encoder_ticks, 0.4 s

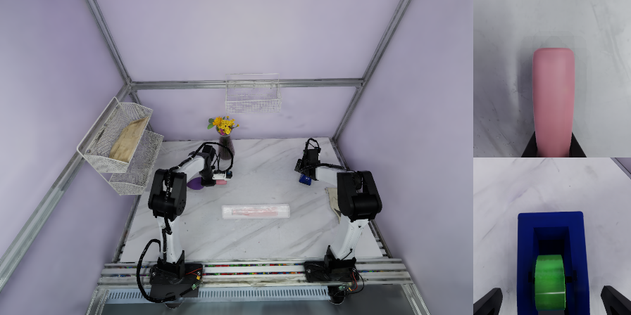R joints 4 110 65 -5 20 23, 475 -331 50, 61 -31 -73, -44 -90 1, 93. L joints -14 117 85 -48 3 74, 407 189 37, 16 -10 -98, -99 -2 -16, 22. Camera -146 61 888, 65 0 -76, -2 -100 -1
2090,3302,2782,1989,2278,2307,93,1886,3382,3018,1498,2078,2893,22

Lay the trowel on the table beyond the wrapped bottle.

2084,3305,2781,1992,2267,2295,93,1806,3383,3095,1496,2061,2804,0
